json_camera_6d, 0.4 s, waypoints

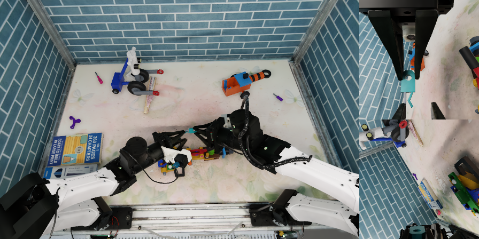R 59 37 732, -76 -16 62, 22 85 48, 16. L 10 58 738, 80 -42 43, 20 86 47, 28. Camera 833, -1 -51 -86
{"right": {"position": [0.059, 0.037, 0.732], "rotation": [0.608, -0.504, 0.614, 0.215, 0.849, 0.483], "gripper": 0.016}, "left": {"position": [0.010, 0.058, 0.738], "rotation": [0.563, 0.291, -0.774, 0.198, 0.861, 0.468], "gripper": 0.028}}

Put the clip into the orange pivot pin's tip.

{"right": {"position": [0.055, 0.039, 0.729], "rotation": [0.581, -0.513, 0.632, 0.217, 0.846, 0.487], "gripper": 0.000}, "left": {"position": [0.011, 0.055, 0.735], "rotation": [0.559, 0.290, -0.777, 0.206, 0.859, 0.469], "gripper": 0.029}}
